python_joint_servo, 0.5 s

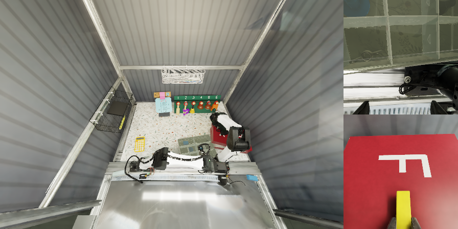R joints -1 95 65 -81 54 116, 221 -443 146, -22 -80 -55, -96 27 0, 14. L joints -96 129 121 -73 -20 -100, 6 -172 113, 32 -18 -93, 6 -98 21, 63. Camera -147 49 897, 61 1 -79, -1 -100 -2
right.servo_j([-0.022, 1.651, 1.136, -1.415, 0.945, 2.017])
right.gripper.move(0.014)
left.servo_j([-1.674, 2.247, 2.105, -1.268, -0.343, -1.745])
left.gripper.move(0.063)

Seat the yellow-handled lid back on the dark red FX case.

right.gripper.move(0.000)
left.servo_j([-1.680, 2.302, 1.954, -1.112, -0.380, -1.819])
left.gripper.move(0.062)
